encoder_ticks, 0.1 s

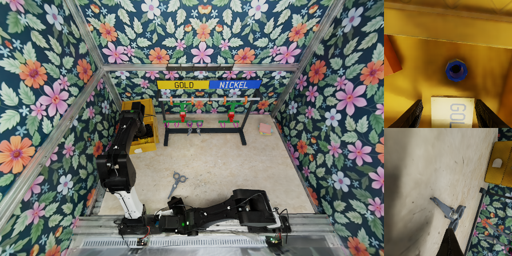R joints 93 120 73 -14 50 -37, 110 154 50, 75 35 -57, 50 26 82, 0. L joints 2 104 99 -69 -3 -14, 399 328 175, 25 8 -97, 28 -96 0, 62. Camera -117 68 886, 63 -1 -77, -1 -100 0
3104,3414,2882,1889,2622,1623,0,2066,3237,3174,1259,2011,1885,62

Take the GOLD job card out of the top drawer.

3104,3414,2882,1889,2622,1623,0,2066,3245,3170,1270,2011,1885,63
